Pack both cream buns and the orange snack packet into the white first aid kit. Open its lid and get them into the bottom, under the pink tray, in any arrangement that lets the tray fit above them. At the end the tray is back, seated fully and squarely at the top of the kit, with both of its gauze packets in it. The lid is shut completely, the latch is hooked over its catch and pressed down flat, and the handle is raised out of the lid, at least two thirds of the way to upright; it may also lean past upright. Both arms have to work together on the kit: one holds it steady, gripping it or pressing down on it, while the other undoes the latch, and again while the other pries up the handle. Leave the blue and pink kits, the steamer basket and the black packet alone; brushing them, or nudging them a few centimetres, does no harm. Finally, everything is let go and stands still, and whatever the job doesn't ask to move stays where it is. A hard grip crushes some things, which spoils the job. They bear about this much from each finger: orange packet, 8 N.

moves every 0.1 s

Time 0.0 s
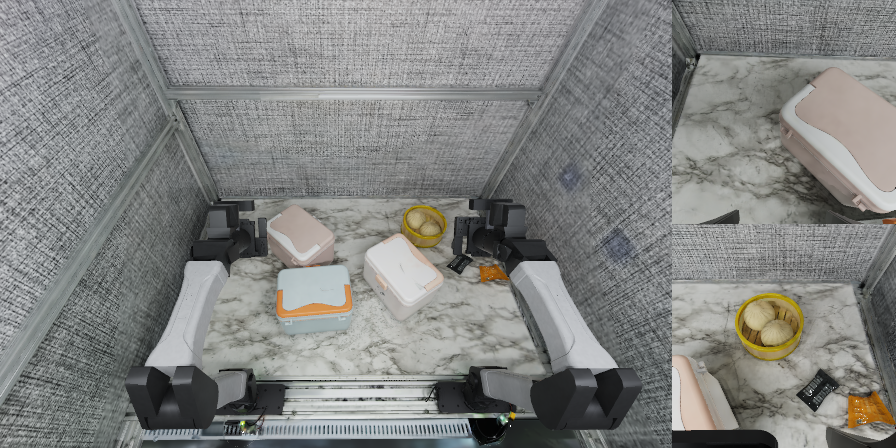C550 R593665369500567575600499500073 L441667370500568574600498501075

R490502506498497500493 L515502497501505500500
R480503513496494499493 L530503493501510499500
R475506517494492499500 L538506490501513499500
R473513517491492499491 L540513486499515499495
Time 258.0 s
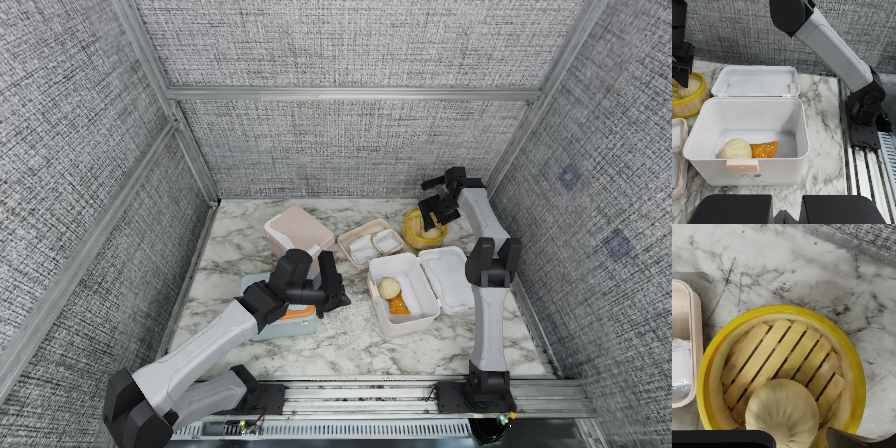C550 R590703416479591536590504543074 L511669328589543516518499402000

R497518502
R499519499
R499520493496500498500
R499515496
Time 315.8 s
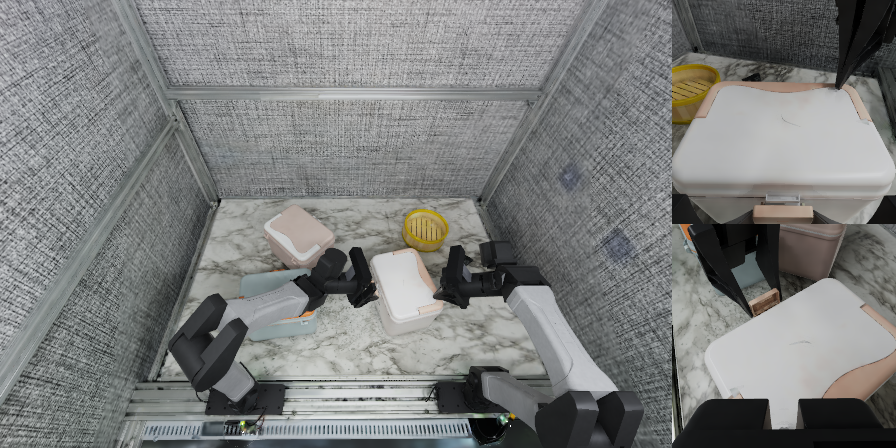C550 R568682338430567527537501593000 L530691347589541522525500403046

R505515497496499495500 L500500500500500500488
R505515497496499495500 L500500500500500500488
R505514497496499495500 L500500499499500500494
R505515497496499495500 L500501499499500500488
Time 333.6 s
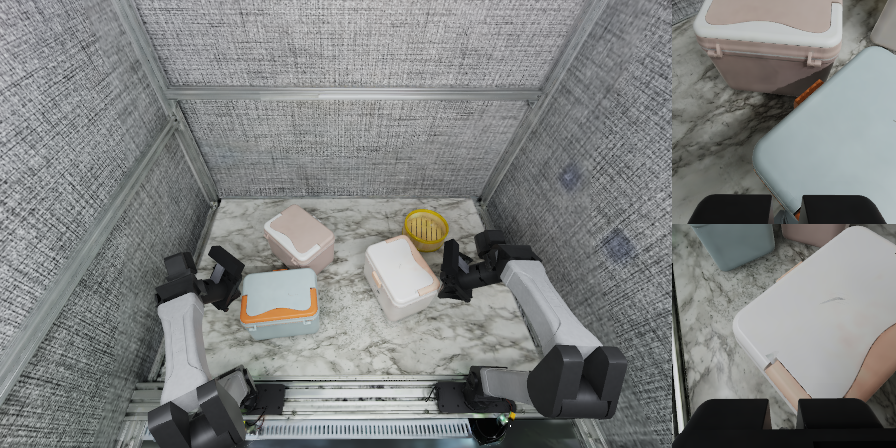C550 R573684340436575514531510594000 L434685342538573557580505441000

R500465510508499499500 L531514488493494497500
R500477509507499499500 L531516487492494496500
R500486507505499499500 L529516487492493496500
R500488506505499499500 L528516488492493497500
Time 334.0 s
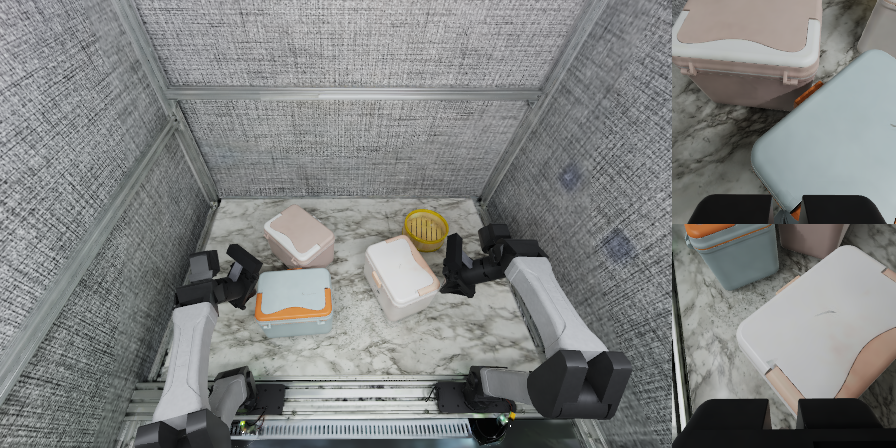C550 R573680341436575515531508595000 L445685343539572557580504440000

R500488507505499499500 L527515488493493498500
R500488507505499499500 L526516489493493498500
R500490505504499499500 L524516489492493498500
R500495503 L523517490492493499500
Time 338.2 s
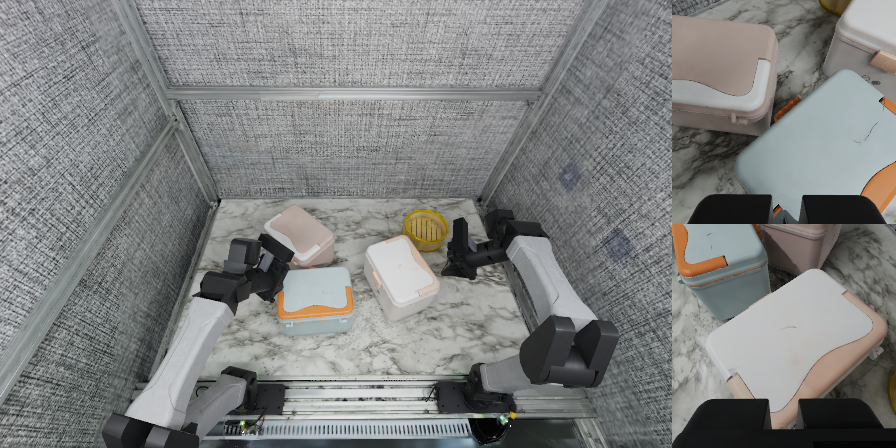C550 R576677353430569517527504596000 L465677342541575552579499439000

R500506536504493514500 L533493513501501497500
R502510543504493515500 L539492515501502497500
R502510532502495513500 L530491513501500497500
R502513532503495514500 L531488514503500497500
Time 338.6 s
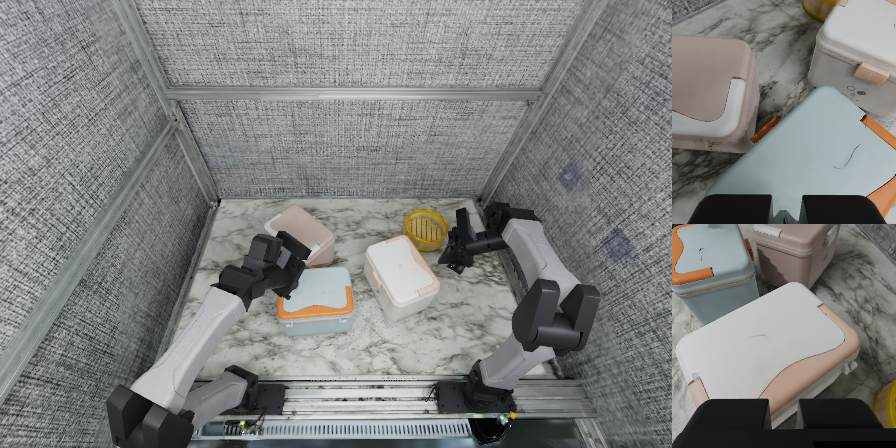C550 R577680365422561514521504598000 L475678345544574550576498435000

R503516533504494515500 L536487515503501496500
R505522539504493517500 L544488517503502496500
R497521526504495515500 L546489516503502496500
R488516514506497512500 L547490516503502496500
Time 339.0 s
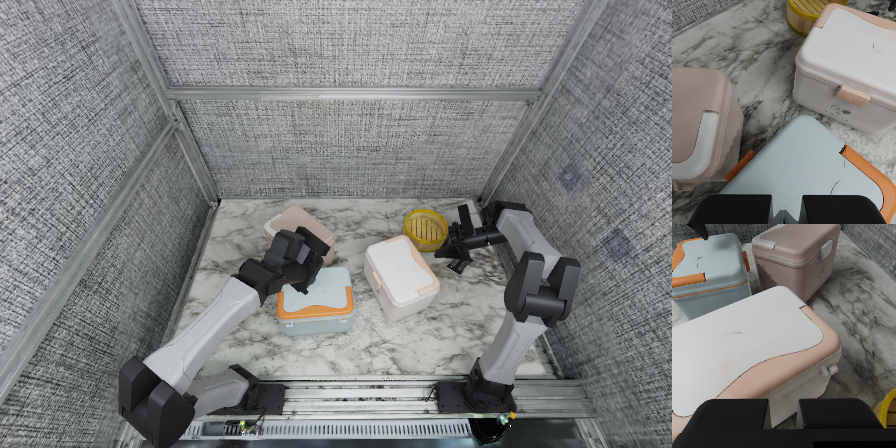C550 R578685374414550510514504599000 L488677348549572550572499431000

R482508502505498510500 L545489515503501496500
R485508495500499509500 L546489515503501496500
R489505493498500506500 L547490514503502496500
R494502496499500505500 L547490514503502496500
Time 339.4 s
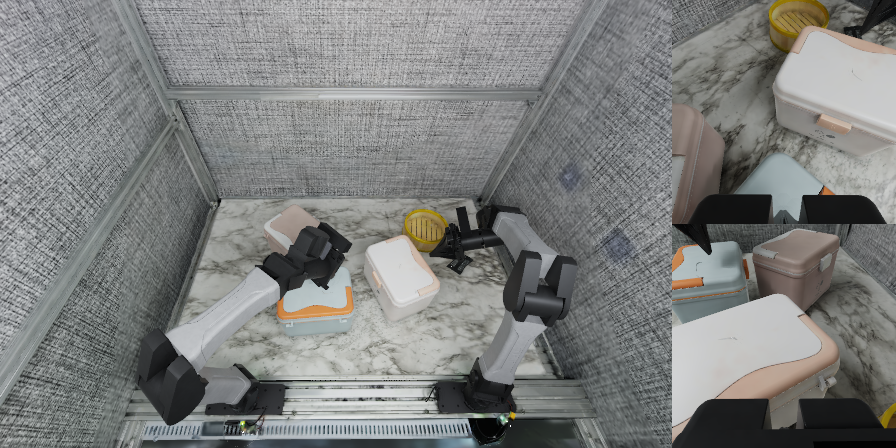C550 R575687375412545510513502599000 L501677352552570549569499428000

R496502495499501504500 L548491513503502496500
R496502496499500503500 L549491513503502495500
R496502495498500503500 L548492512503502495500
R497501497 L549493511503502495500
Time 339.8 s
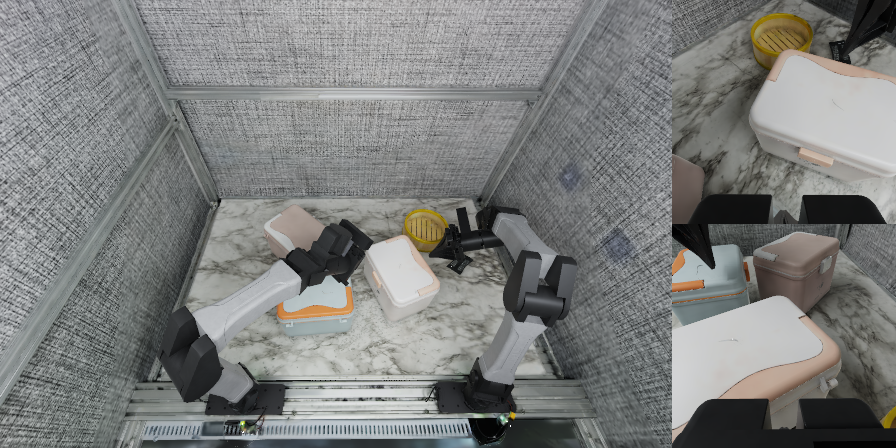C550 R574687375411544511513502599000 L515676355556567549566500425000

R498501498 L549493511503502495500
R499501498 L547493510503502496500
L535493508502501496500
L531493507502501496500
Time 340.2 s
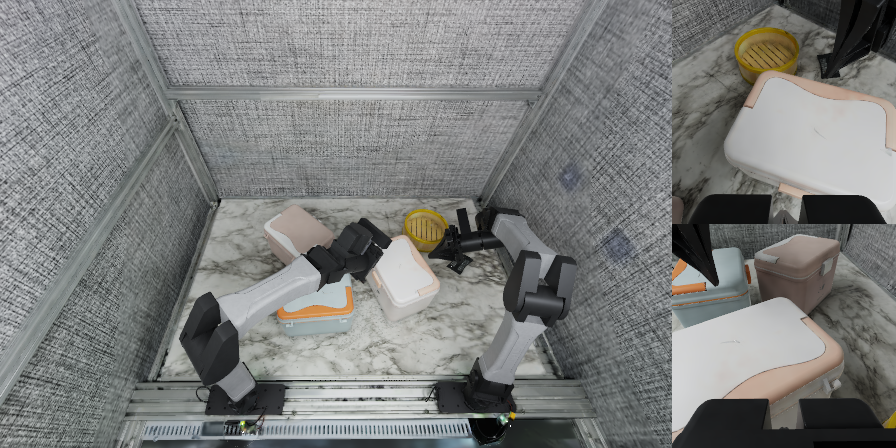C550 R574687374410543510513503599000 L526677357558565549564500423000

L530492507502501496500
L531493506502501496500
L528494504502501497500
L525495504501501497500
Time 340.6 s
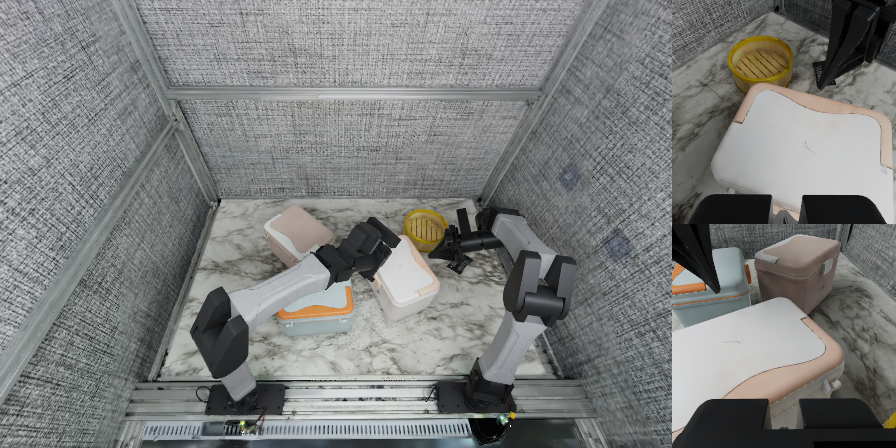C550 R574687374410543510513503599000 L532677358560564549563501422000

L523494504502501497500
L522494504502501496500
L521494503501501497500
L521495503501501497500
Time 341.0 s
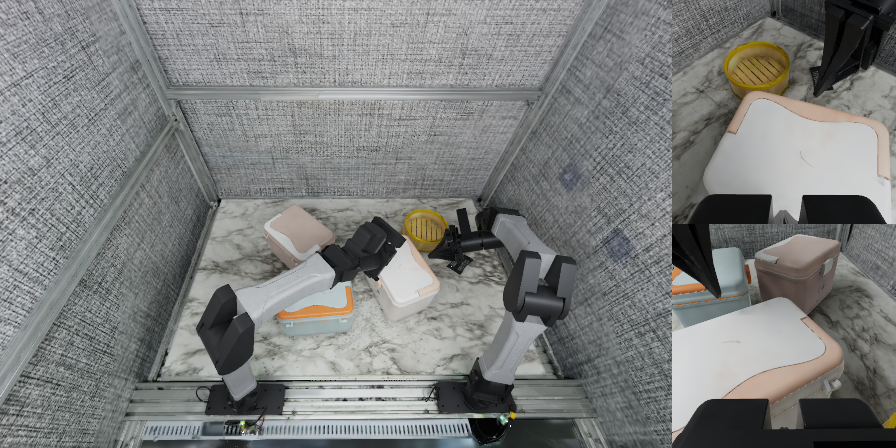C550 R574687374410543510513503599000 L535676359561562549562501422000

L520495503501501497500
L517496502
L515495502
L514494502
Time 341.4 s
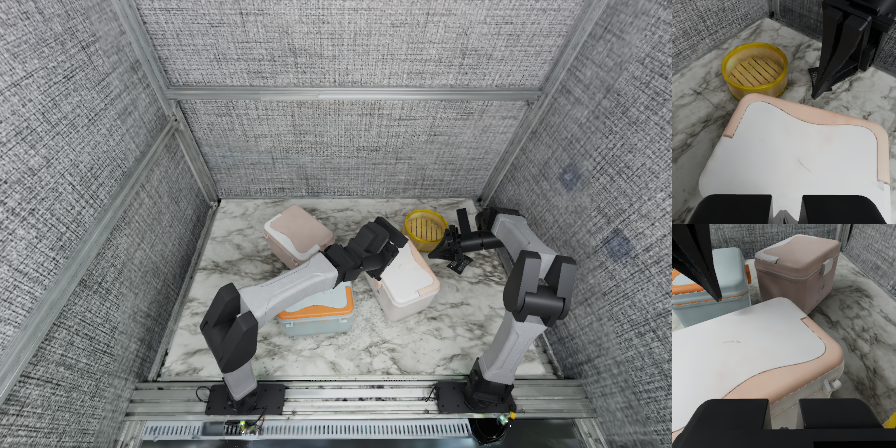C550 R574687374410543510513503599000 L536677359561562549562501422000

L514494502
L514494502
L510496500
L505498500
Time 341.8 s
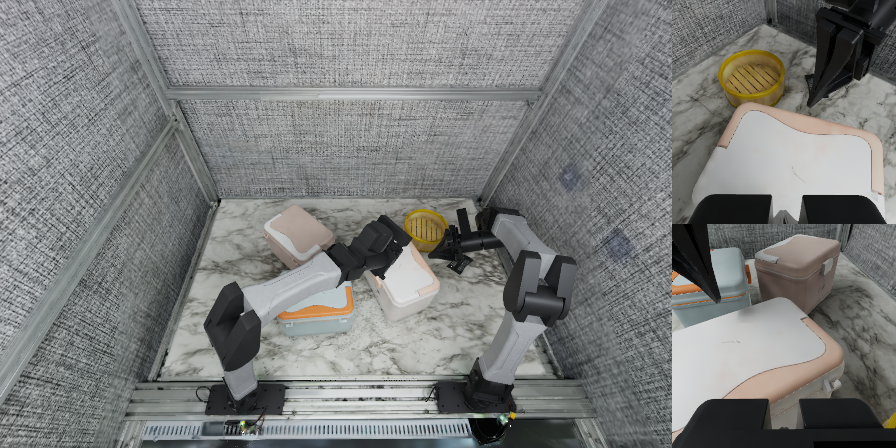C550 R574687374410543510513503599000 L539676359562561549562500421000

L503499500
L501500501
hold
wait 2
R494500497 L501512501
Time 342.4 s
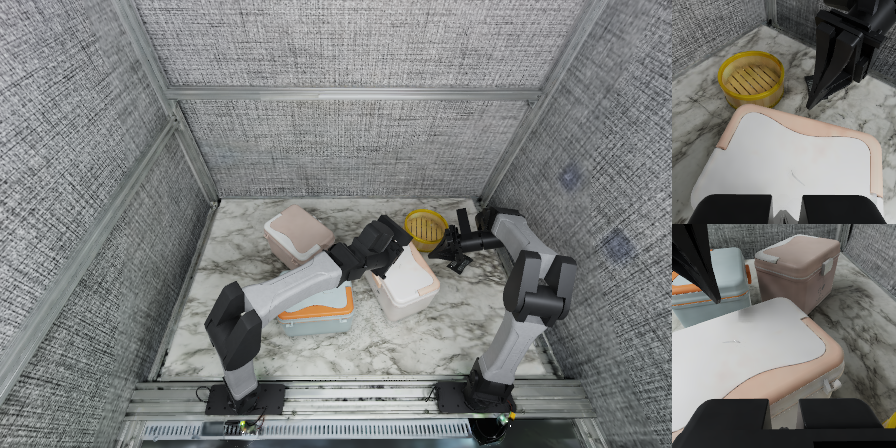C550 R573688374410543510513503599000 L540675360563560550562500421000

R488500494 L502524502500501500500
R489499494 L497532498
R493499495 L490542493496501505500
R498501499498502501500 L489540492496501506500
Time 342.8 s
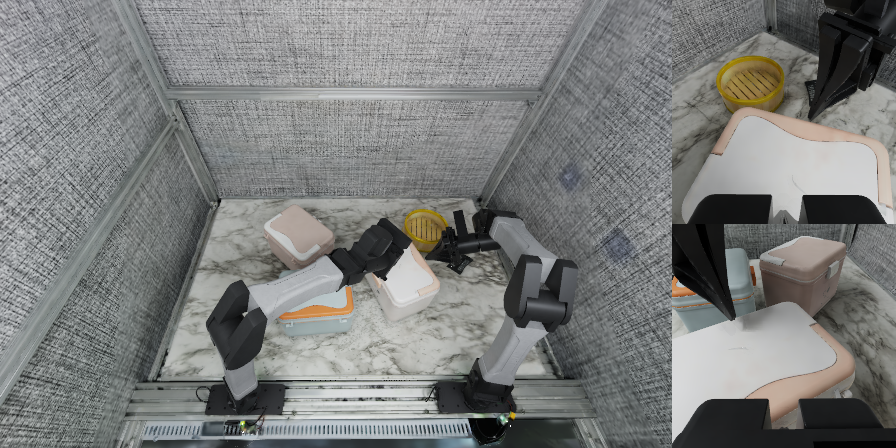C550 R571687372410543510512502599000 L542680361564557551562500421000

L490535492497501504500
L490531493497501504500
L489530492497501504500
L488530491496501505500
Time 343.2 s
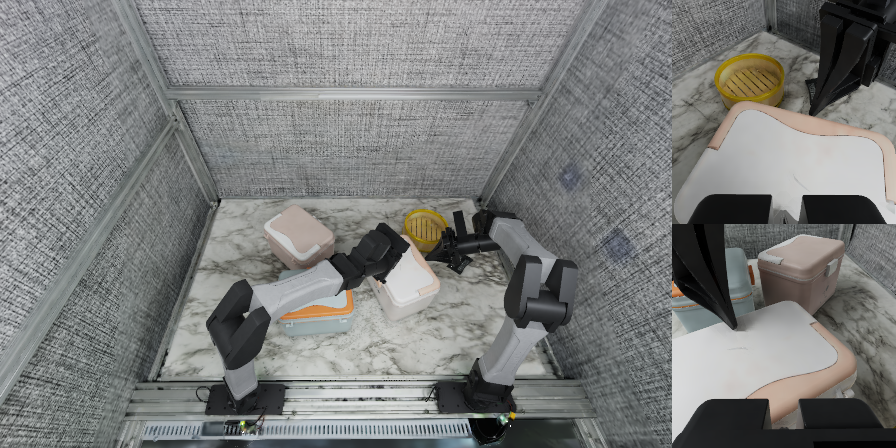C550 R571688372410543510513503599000 L542682361566555552562500421000

L487530490496501506500
L486533489495501506500
L485536489495501507500
L485539488494501507500
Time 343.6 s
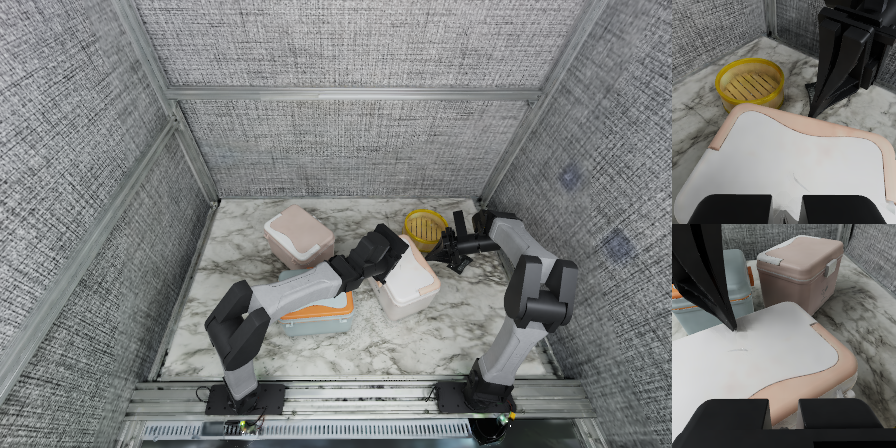C550 R571688372410543511513503599000 L542682361567553553562500421000

L484542488494501508500
L484542488493501509500
L483542488493501510500
L484541488492501510500
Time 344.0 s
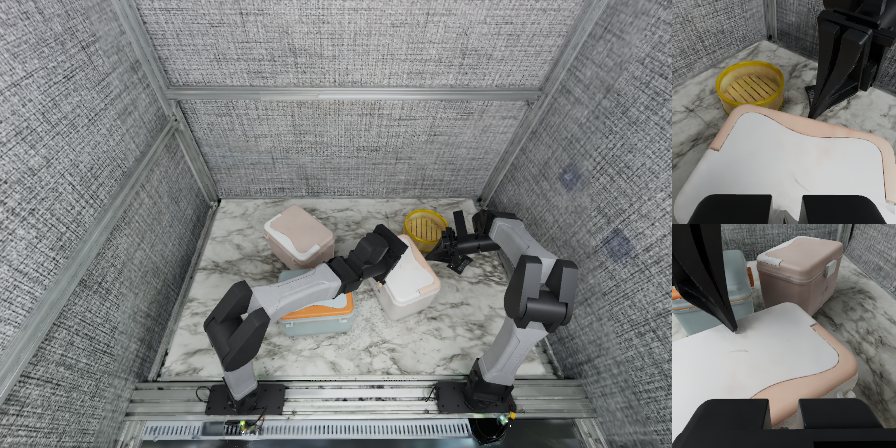C550 R570687372410542511513503599000 L542682361567551553562500421000

L484541488492501510500
L484541488492501510500
L484541488492501510500
L484541488493501510500
L484541488493501510500
L484541488492501510500
R497499499 L484541488492501510500
R494499498 L484541488492501510500
R492498496 L484541488493501510500
R490498494 L484541488493501510500
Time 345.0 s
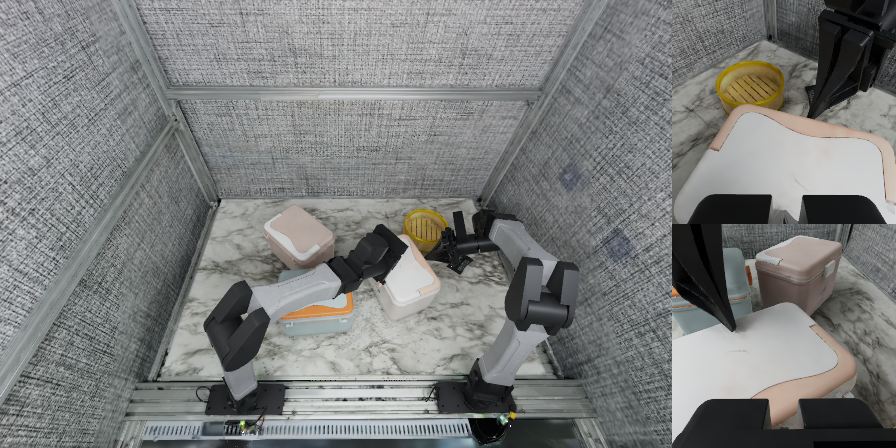C550 R570687372411543512514501599000 L542682361567551553562500421000

R490493494 L484541488492501510500
R490488494497499501500 L484541488492501510500
R490484496497499502500 L484541488492501510500
R489479496497499503500 L484541488492501510500
